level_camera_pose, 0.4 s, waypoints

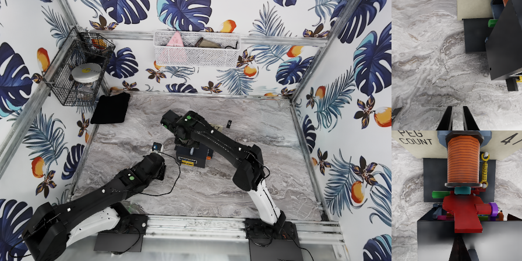R -10 774 464, 8 93 35, 97 0 -23, 0. L -145 829 387, 16 70 69, 97 2 -24, 11. Camera 936, 2 83 56, 100 -2 0
R498694366508593535597500477000 L464707347516570569597502476011

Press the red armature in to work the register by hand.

R499692371508593535597500477000 L464707347517570569597502475010
